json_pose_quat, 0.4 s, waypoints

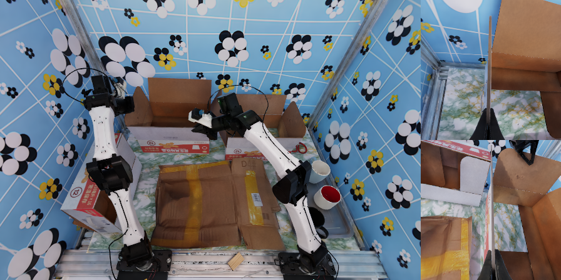R 420 130 303, 15 87 -48, 96 -2 27, 1. L 556 425 305, 74 -15 -66, -2 -98 20, 2. Camera -124 62 886, 64 1 -76, 2 -100 1
{"right": {"position": [0.420, 0.130, 0.303], "rotation": [0.263, -0.562, -0.650, -0.438], "gripper": 0.001}, "left": {"position": [0.556, 0.425, 0.305], "rotation": [0.097, 0.910, 0.034, 0.401], "gripper": 0.002}}

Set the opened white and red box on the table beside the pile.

{"right": {"position": [0.441, 0.141, 0.269], "rotation": [0.264, -0.545, -0.658, -0.447], "gripper": 0.000}, "left": {"position": [0.581, 0.435, 0.272], "rotation": [0.086, 0.910, 0.040, 0.404], "gripper": 0.000}}
